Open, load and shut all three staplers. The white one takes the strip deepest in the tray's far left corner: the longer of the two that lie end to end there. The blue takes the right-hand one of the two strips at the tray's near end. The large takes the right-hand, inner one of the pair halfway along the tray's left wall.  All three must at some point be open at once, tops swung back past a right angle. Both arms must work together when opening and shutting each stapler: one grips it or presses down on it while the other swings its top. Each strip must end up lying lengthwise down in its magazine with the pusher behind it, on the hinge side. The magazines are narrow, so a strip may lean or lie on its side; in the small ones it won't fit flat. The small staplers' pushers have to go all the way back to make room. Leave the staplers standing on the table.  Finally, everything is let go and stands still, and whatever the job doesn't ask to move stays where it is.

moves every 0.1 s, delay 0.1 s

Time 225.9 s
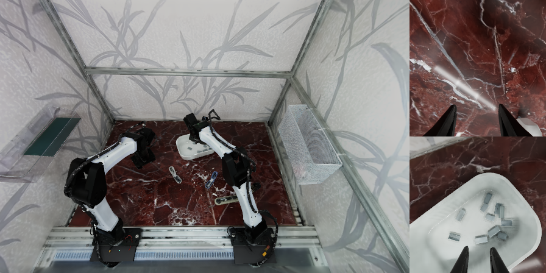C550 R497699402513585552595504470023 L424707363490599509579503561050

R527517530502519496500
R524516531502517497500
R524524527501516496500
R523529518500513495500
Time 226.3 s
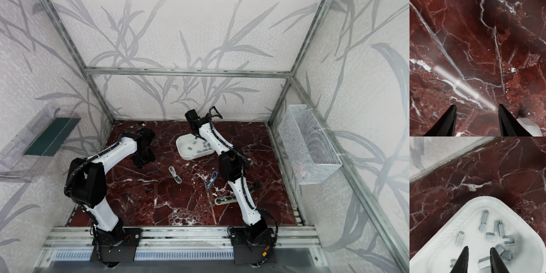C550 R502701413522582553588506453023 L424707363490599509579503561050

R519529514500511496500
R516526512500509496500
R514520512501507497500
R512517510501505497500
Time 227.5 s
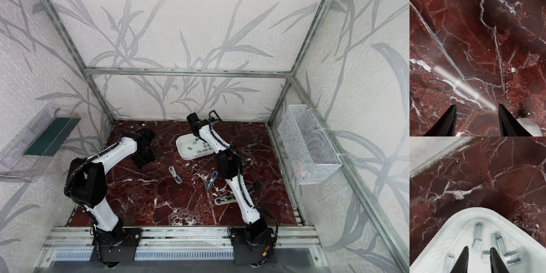C550 R506711417530581550583504444023 L424707363490599509579503561050

R509514506500502498500
R509511506500502498500
R509511506500502498500
R509512505500502497500
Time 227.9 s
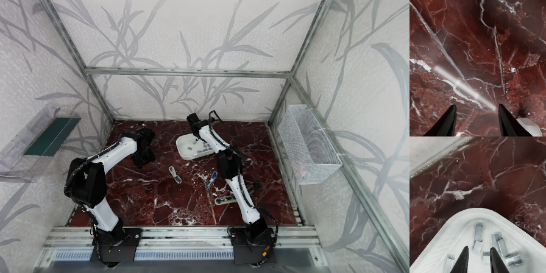C550 R506712417530581550583504444023 L424707363490599509579503561050

R509512505500502497500
R509512505500502497500
R509512505500502497500
R509512505500502497500
R508512504499502498500
R508512503499502498500
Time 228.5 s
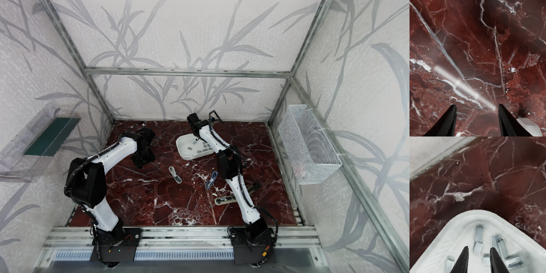C550 R506711418530581551583505444023 L424707363490599509579503561050

R507512503
R507512503
R507512503
R507512503
R506512503
R506511502
R504508502
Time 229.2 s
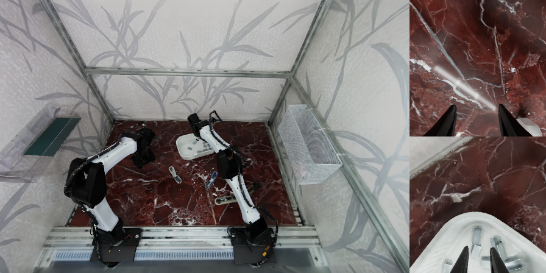C550 R507713418531581550582504443023 L424707363490599509579503561050

R503506502
R503506502
R503506502
R503506502
R503505502
R503510504
R502515505
R501519507
R501521508
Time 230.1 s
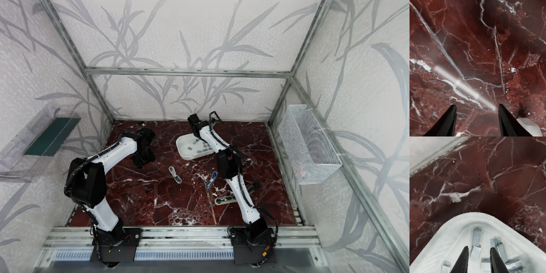C550 R507715418531581550582503443023 L424707363490599509579503561050

R501518508
R501513509
R500508510
R500507510
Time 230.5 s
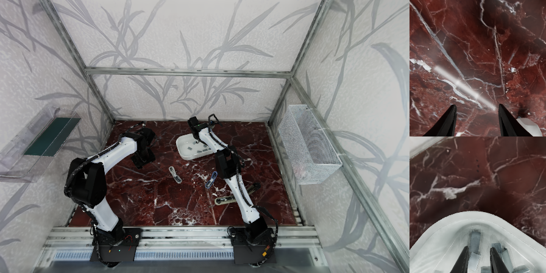C550 R507720418532582548582501443023 L424707363490599509579503561050

R500509510
R501510509
R501508508
R502504507
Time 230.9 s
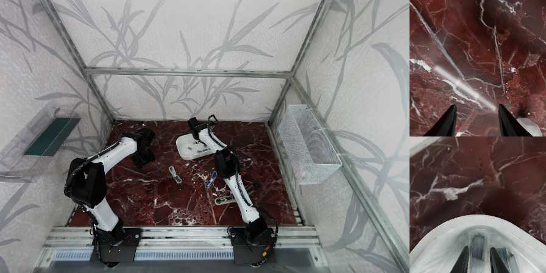C550 R507723420532581549582502443023 L424707363490599509579503561050

R502501507
R501500506
R502500506
R501500506
R501500505
R502501505
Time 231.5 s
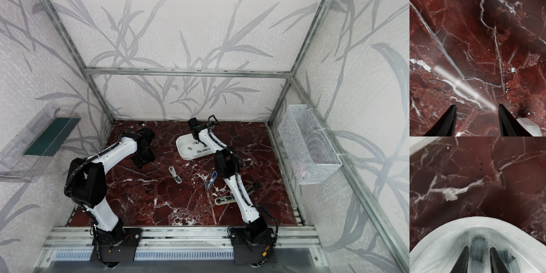C550 R507723420532581549582502443023 L424707363490599509579503561050

R502502504
R502502504
R502502504
R502502504
R502502504
R502502504
R502502504
R502502504
R502502504
R502502504
R502502504
R502502504
R502502503
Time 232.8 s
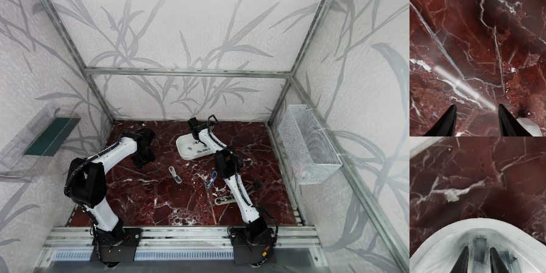C550 R506723421532581549582503443023 L424707363490599509579503561050

R502501503
R502501503
R502501503
R502501503
R502501503
R503503503
R503504504
R502505503
R502507503
R502507502
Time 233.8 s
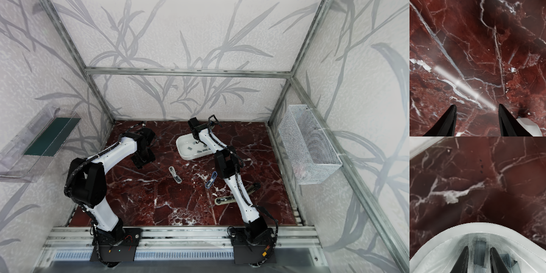C550 R507724421532581549582503442023 L424707363490599509579503561050

R502508502
R502508501
R503510501
R503512499
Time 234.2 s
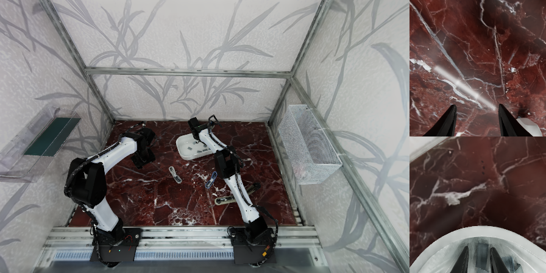C550 R507724422531580550582504442023 L424707363490599509579503561050

R503513499
R503514498
R503513499
R503512499
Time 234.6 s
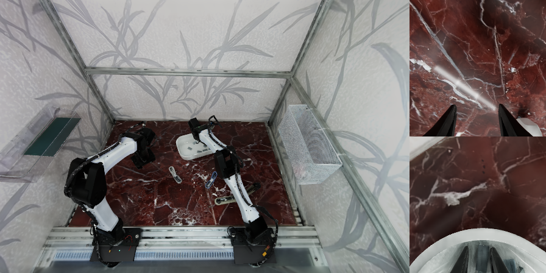C550 R507725422531580551582505442024 L424707363490599509579503561050

R504511499
R503510498
R503510498
R503510497
R503510497
R503510497498500498500
R503510497497500498500
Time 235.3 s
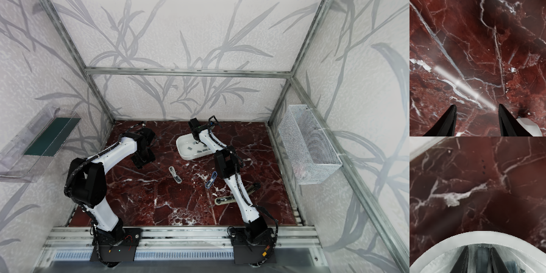C550 R507725423531580551581505442024 L424707363490599509579503561050

R503510497497500498500
R503510497497500498500
R500500500500500500500
hold
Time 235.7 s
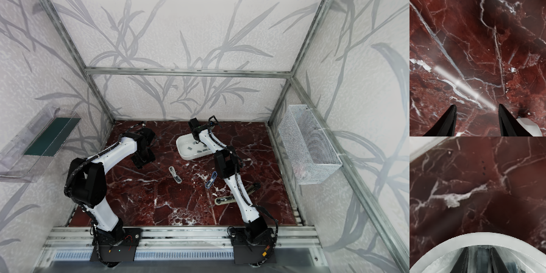C550 R507725423532580551581505442024 L424707363490599509579503561050

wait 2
R500500500500500500495
R500500500500500500495
R500500500500500500494
R500501500500500500494
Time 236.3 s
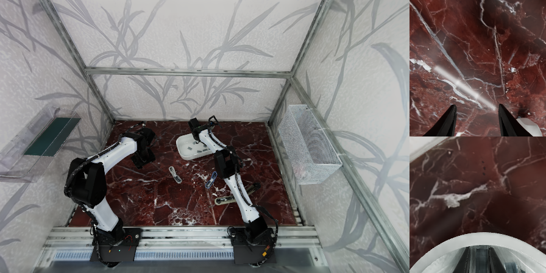C550 R507725423532580551581505442019 L424707363490599509579503561050

R500500500500500500494
R500501500500500500494
R500500500500500500495
R500500500500500500495
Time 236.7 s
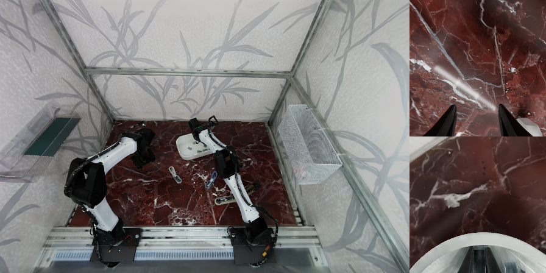C550 R507725423532580551581505442012 L424707363490599509579503561050

R500500500500500500495
R500501500500500500495
R500500500500500500507
hold
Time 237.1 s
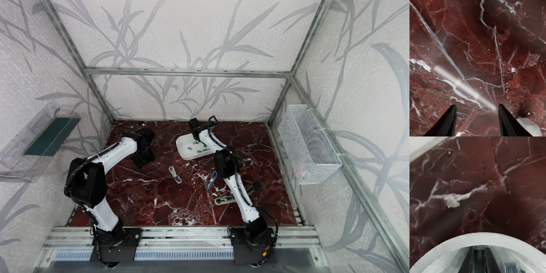C550 R507725423532580551581505442012 L424707363490599509579503561050

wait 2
R501496499
R502491498
R503486498
R504482497
R504478494
R505473492
R505467489
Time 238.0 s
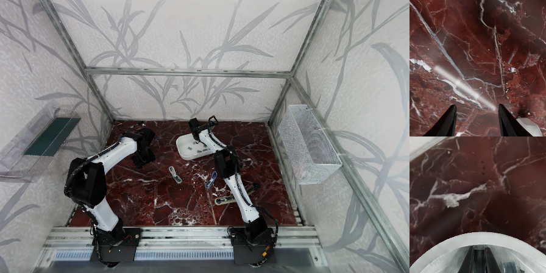C550 R507725423532580551581504442012 L424707363490599509579503561050

R505461489
R502454487502498501500
R499451484503496502500
R493453477503491501500
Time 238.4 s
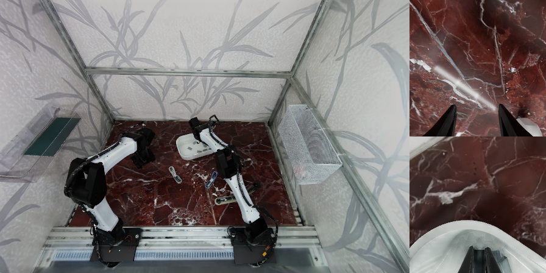C550 R509721419533581549581501442012 L424707363490599509579503561050

R487455474503487501500
R476459471504482502500
R466463468504478503500
R468470476504480504500
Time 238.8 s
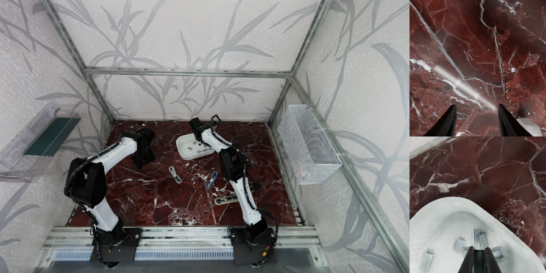C550 R509713409531581550586498449012 L424707363490599509579503561050

R467473476504479504500
R467476475504477504500
R473479478503481503500
R467477476504479504500
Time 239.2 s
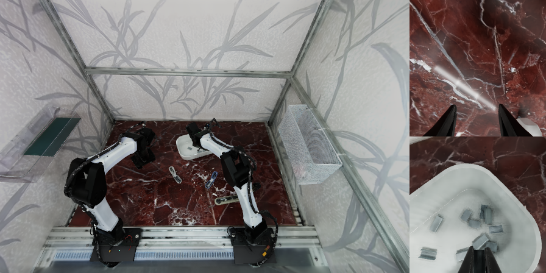C550 R503711400523581554594497465012 L424707363490599509579503561050

R464475475505476505500
R463478466504473504500
R460476465504471504500
R458476466504471504500
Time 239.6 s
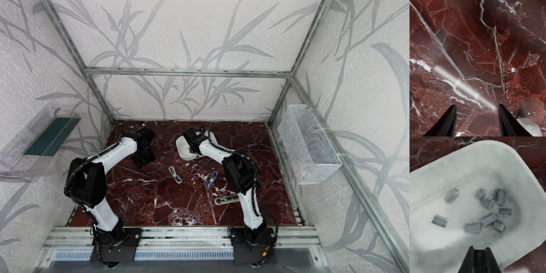C550 R496710391512581557599496485012 L424707363490599509579503561050

R459478465504470504500
R461480464504470504500
R461480463503470504500
R460479463504471505500
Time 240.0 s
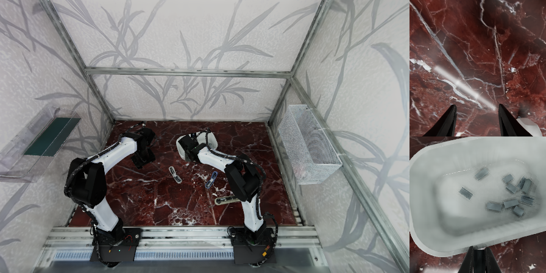C550 R488708380498581558599495511012 L424707363490599509579503561050

R459478462504471505500
R468481472503478505500
R468482472503478505500
R468485469503477505500
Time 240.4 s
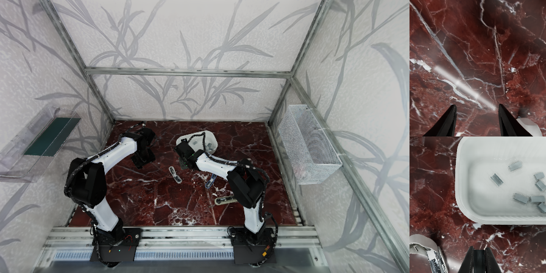C550 R479707370485581556594495533012 L424707363490599509579503561050

R473486471503480505500
R469490467503479505500
R468493468503478506500
R470495470503480506500
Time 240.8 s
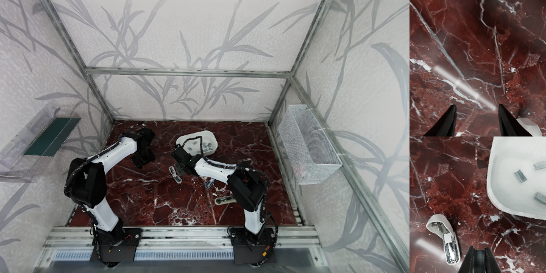C550 R473708362477582553587494548012 L424707363490599509579503561050

R475501476503483506500
R479502485503487507500
R482504490503490507500
R483504492503491507500
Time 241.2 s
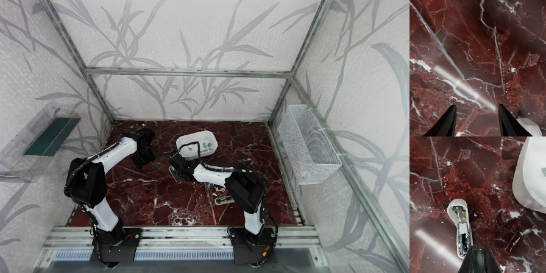C550 R470713356470582550581493559012 L424707363490599509579503561050

R483503492502492506500
R485505492501493505500
R487507493501494505500
R489508493500494504500
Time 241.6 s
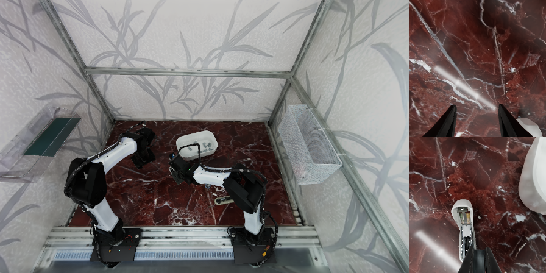C550 R468715356467580551579494561012 L424707363490599509579503561050

R490508492500495504500
R489507493500495504500
R489507493500495504500
R489505493500495504500
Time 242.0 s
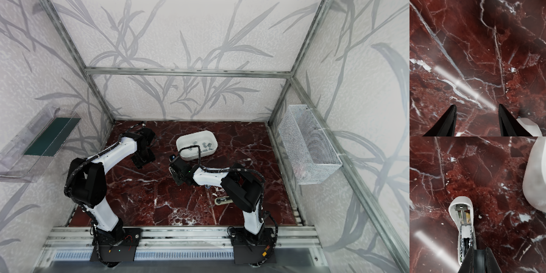C550 R468718356467580551579494561012 L424707363490599509579503561050

R490502493500495504500
R490499493500495504500
R490498493500495504500
R490498493500495504500
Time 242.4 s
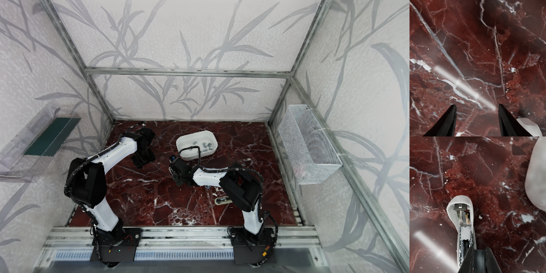C550 R468719356467580551579494561012 L424707363490599509579503561050

R490498492500495503500
R491499492500495503500
R491499492499495503500
R491499492499495503500
R491499493499495503500
R491499493500495503500
R491499493500495503500
R491499493500495503500
R491499493500495503500
R492499493499495503500
R493499493499496503500
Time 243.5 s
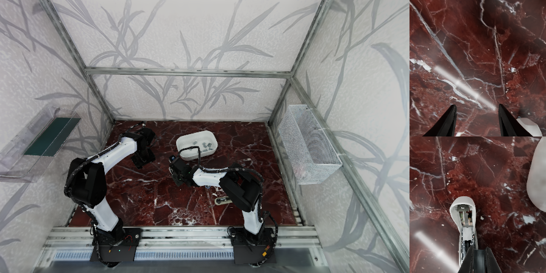C550 R467719356466579551579494561012 L424707363490599509579503561050

R495498495500497502500
R496498497
R496498497
R496497498
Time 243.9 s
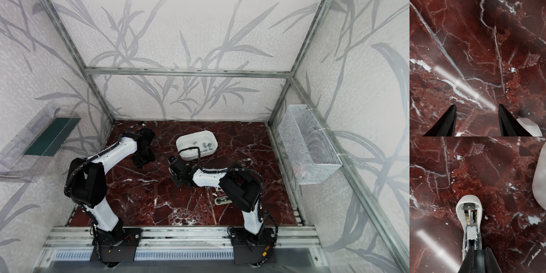C550 R466719355464579550577496563012 L424707363490599509579503561050

R497498498
R497498498
R497498498
R497498498
R497498498
R497498498
R497501498
R496504498
R497506498
R497509499
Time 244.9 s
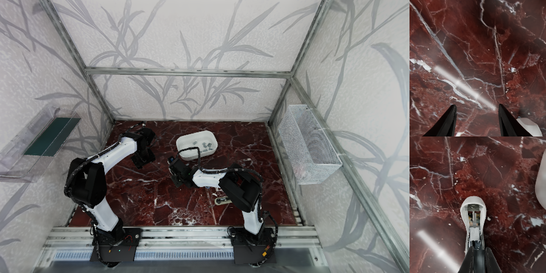C550 R465719354462578550577496564012 L424707363490599509579503561050

R498507499
R499505500
R500502500
hold
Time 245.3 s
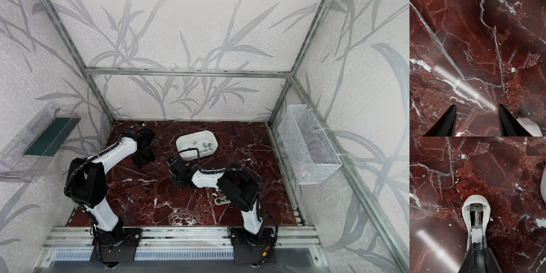C550 R465721354462578549576496565012 L424707363490599509579503561050

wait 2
R500502499
hold
R500501500499500500514
R500502500499500500512
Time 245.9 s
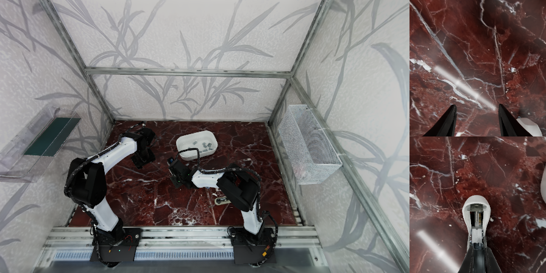C550 R465721354462578549576496565014 L424707363490599509579503561050

R500501500499500500507
hold
hold
hold
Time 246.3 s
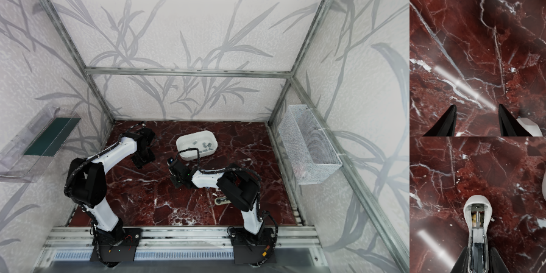C550 R464721354462578549576497565023 L424707363490599509579503561050

R501496501
R501491501
R501481501
R500471501
R498470502
R497471503502501503500
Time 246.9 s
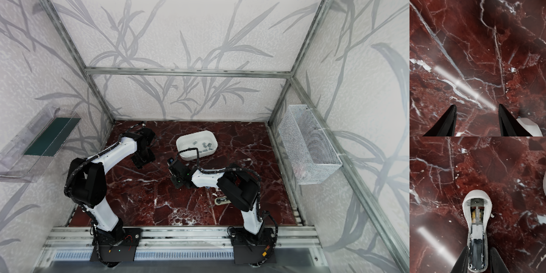C550 R465721353464580547576496565023 L424707363490599509579503561050

R498476503502501503500
R499480503
R498481503
R498481503502501503500
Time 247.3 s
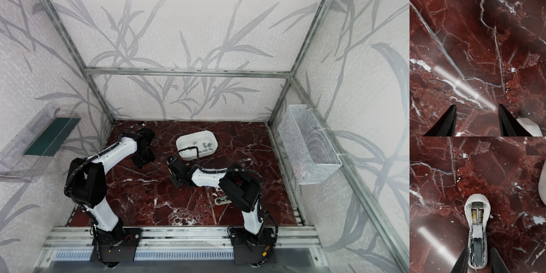C550 R465719353464580547576496565023 L424707363490599509579503561050

R497480503502501503500
R497480504502501503500
R497480504502501503500
R497480504502501503500
R497480504502501503500
R497480504502501503500
R497481504502501503500
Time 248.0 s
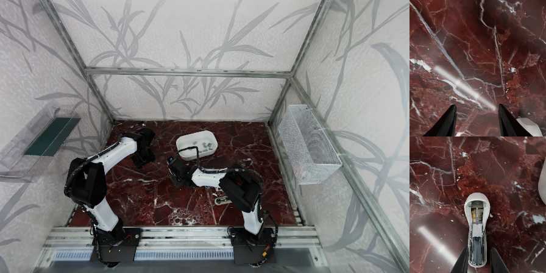C550 R465718353464581547576496565023 L424707363490599509579503561050

R497484503502501503500
R498485503502501503500
R498486503502501503500
R498486503502501503500
R498486503502501502500
R498486503502501502500
R498486503502501503500
R498486503502501503500
R498486503502501502500
R498486503502501502500
R498486503502501503500
R498486503502501503500
R501478499503501504500 L507494501499500499500
R504469496505501505500 L513488502498499498500
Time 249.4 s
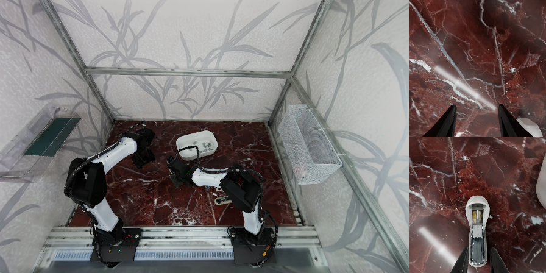C550 R465717353463580547576496565023 L424707362490599509579503561050

R511473488509501509525 L528487504495499495500
R518485481512501510525 L540492505492498493500
R517496482511501509513 L539500500490498493500
R512498488513502512500 L540505497488497492500
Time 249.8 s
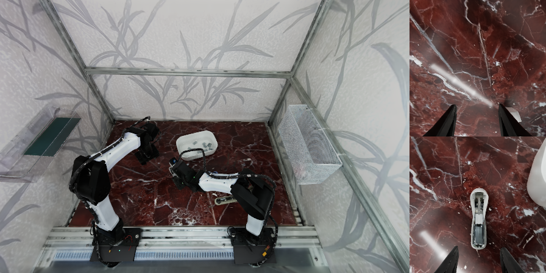C550 R470713347458575551575497566047 L432702366494599508579500561050

R508493493516503515500 L539505496487496492500
R507490494516503516500 L539503498488496492500
R504489496516503516500 L536505497489496493500
R501488499516503517500 L529506495490497494500
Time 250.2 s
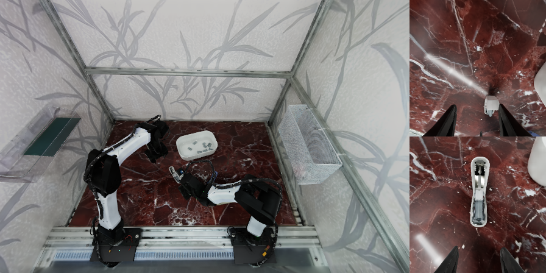C550 R476719341453568557575496566047 L443703368500600500579500562050

R501489500515503516500 L524507495491497495500
R500489501514503514500 L520507495492497496500
R497487505511503511500 L515505496494498497500
R495491508508503508500 L511507496495498498500
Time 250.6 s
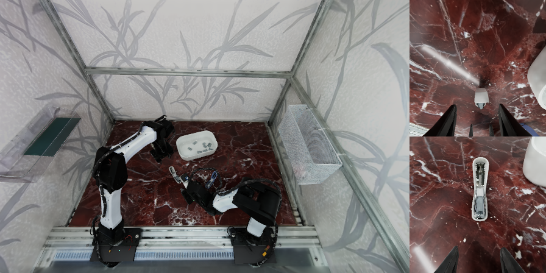C550 R477720338447556564575497566047 L450704367505600494578500563050

R495495509506503506500 L508508496496498499500
R496500509505502504500 L507510497496498499500
R497503509504502502500 L508512497496499499500
R497502509503502502500 L508513498496499499500
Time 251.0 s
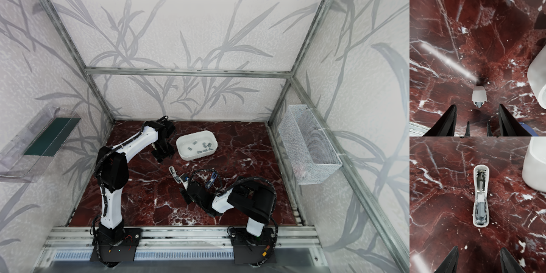C550 R476720339445552566576498565047 L451705367505600493577500564050

R497500509503502502500 L508513498497499499500
R497497508503502503500 L507511498497499499500
R496494508504502503500 L506509498497499499500
R497493507503502503500 L504509497497499499500
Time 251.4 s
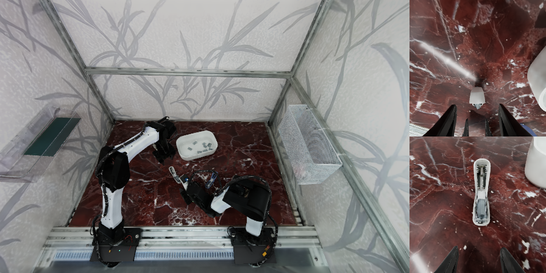C550 R475722339445552566576497565047 L452706367506600492577500564050

R497494507503502503500 L504509497497499499500
R498494507503502502500 L504509497497499499500
R498494507503502502500 L503509496496499500500
R498495507503502502500 L503509495496499500500
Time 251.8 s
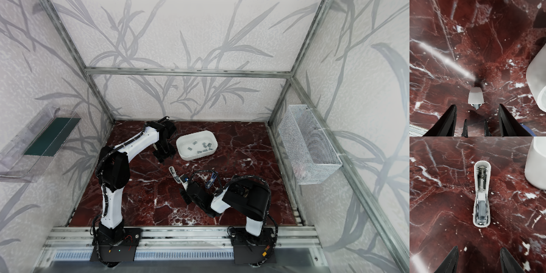C550 R475722339445551566576497565047 L453706368506600493577500564050

R498495507503502502500 L503509495496499500500
R498494507503502502500 L503508495496499500500
R498494507503502502500 L503508495496499500500
R498494507503502502500 L503508495496499500500
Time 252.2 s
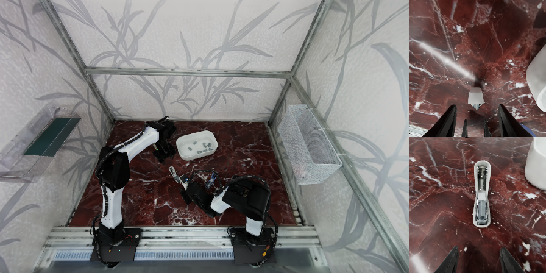C550 R475722339445551566576497565047 L453706368506600493577500564050

R498494507503502502500 L503508495496499500500
R498494507503502502500 L503508495496499500500
R499494506503502502500 L503507496497500500500
R499495506502502502500 L502505496
R499496505 L500502497
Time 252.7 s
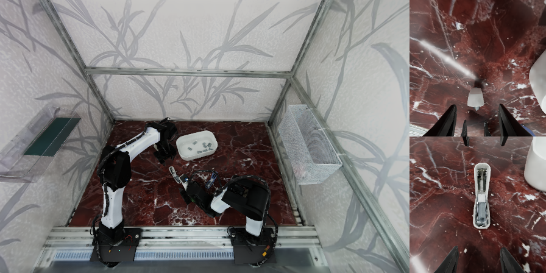C550 R475722340445550566576497565047 L453708367506599491577501564050

R500497504 L499501498
R500497504 L499501498
R500498504 L499501498
R500498504 L499501498
R500498504 L499501498
R500498504 L499501498
R500498504
R500498504
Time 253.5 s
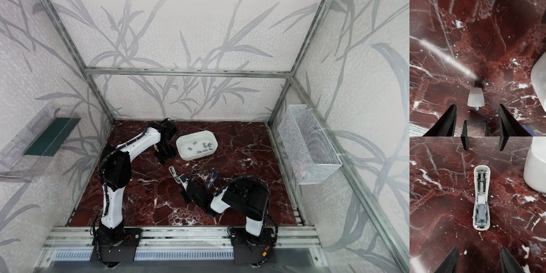C550 R475721340445549567576497565047 L453709367506599490577502564050

R501498503
R501499502
hold
hold
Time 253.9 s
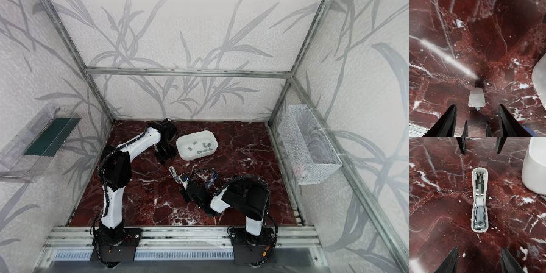C550 R475721341445549568577497564047 L453709366506599489577502564050

R497503504 L498503503500500500495
R495507507 L496507505500500500495
R493510510 L494511506500500500494
R492511510 L493515508500500500494
R491509508 L494519507500500500494
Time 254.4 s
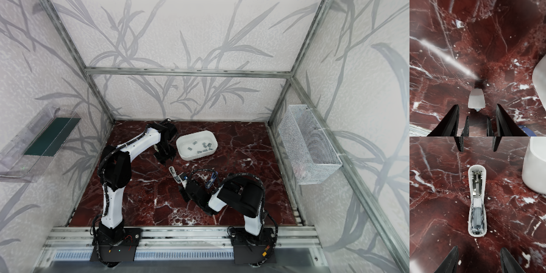C550 R474724344446549568578497563047 L453710367506599490577502564043

R490507507 L496520506500501500494
R491505504 L499519504500501500494
R493502502 L500513505501501499494
R494502501 L500512505501501499494
